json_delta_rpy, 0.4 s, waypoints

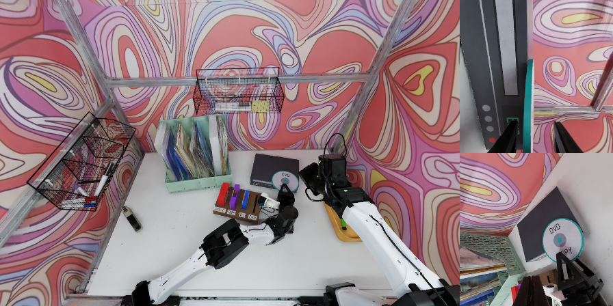R 383 -253 251, 81 11 -58, -43 -56 -71, 0. L 432 -213 76, 99 -12 1, -1 1 100, 36. Camera -89 3 843, 70 3 -71, 1 -100 -3

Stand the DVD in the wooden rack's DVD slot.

{"left": {"position": {"x": -2.2, "y": -3.7, "z": -5.5}, "rotation": {"roll": 0.9, "pitch": 0.8, "yaw": -0.9}}}
